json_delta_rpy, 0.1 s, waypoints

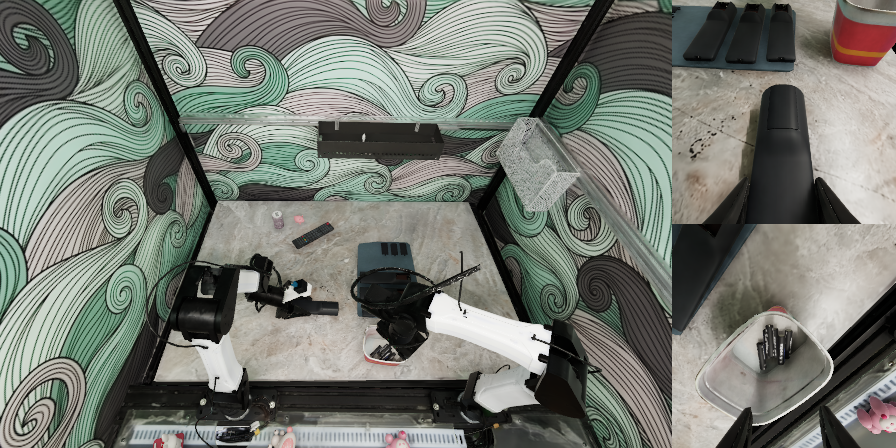R 126 -103 128, 1 -3 -100, -76 -64 1, 48. L 266 142 34, -3 -85 -52, -100 1 3, 44. Camera -119 64 901, 64 -1 -77, 1 -100 2

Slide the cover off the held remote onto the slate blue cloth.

{"right": {"position": {"x": 16.1, "y": 1.6, "z": 11.4}, "rotation": {"roll": -0.2, "pitch": 0.0, "yaw": -0.1}, "grip": 0.52}, "left": {"position": {"x": 4.1, "y": -5.6, "z": 61.5}, "rotation": {"roll": -3.0, "pitch": -1.5, "yaw": -0.4}, "grip": 0.00}}
